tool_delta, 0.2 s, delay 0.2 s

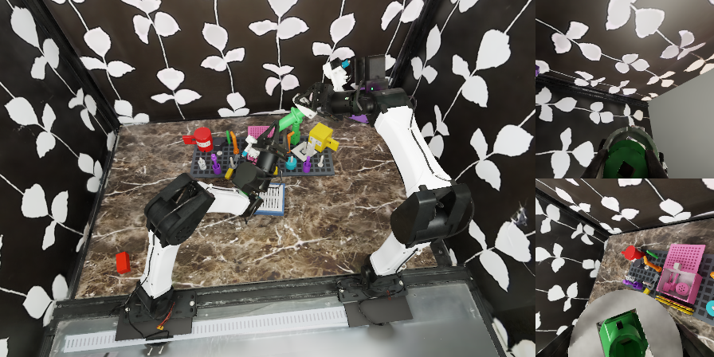R 99 529 586, -77 45 45, 61 72 33, 75. L 26 592 567, 34 -42 84, -60 -79 -15, 28. Camera 880, -1 84 55, 100 1 0

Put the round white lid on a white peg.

R503500483501503501458 L500500500500500500472
